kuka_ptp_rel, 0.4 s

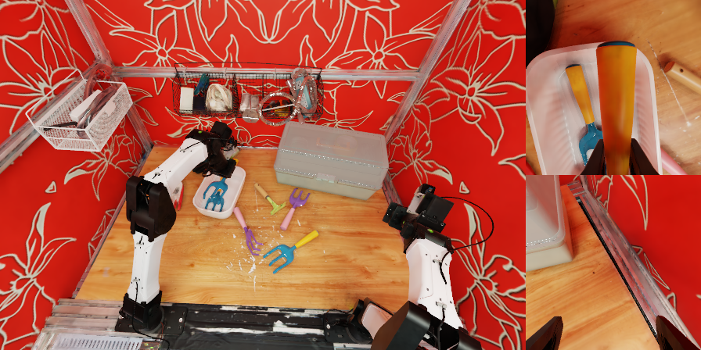R joints -31 62 43 -22 -3 -3, 288 -466 161, 67 -34 -66, -46 -89 0, 80. L joints -19 127 121 -66 1 1, 471 133 123, 28 -11 -95, -35 -94 1, 19. Camera -98 -34 794, 65 3 -76, 4 -100 -1

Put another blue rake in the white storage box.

R: GRIP(80.6)
L: PTP_REL {A1 0.00, A2 0.05, A3 -5.34, A4 5.26, A5 0.19, A6 -0.01}
L: GRIP(0.0)
